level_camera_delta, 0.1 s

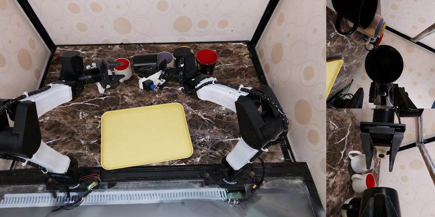R -82 598 515, -91 24 34, -8 -90 43, 15. L -174 619 543, 86 23 45, 0 -89 45, 45. Camera 821, -1 86 51, 100 1 0

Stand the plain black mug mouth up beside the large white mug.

R500478502509501505485 L500500501500500500501
